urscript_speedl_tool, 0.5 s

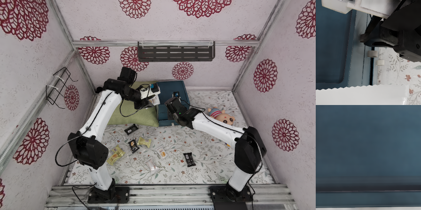R 95 689 529, -5 65 75, 100 -1 7, 15. L -38 576 498, 66 70 26, 16 21 -97, 43. Camera 885, 0 77 64, 100 1 0

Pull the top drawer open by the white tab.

speedl(in_tool([-0.068, 0.011, -0.075, -0.03, 0.00, 0.00]), a=5) # right
rq_move(221) # right
speedl(in_tool([0.000, 0.000, 0.000, 0.00, 0.00, 0.00]), a=5) # left
rq_move(144) # left
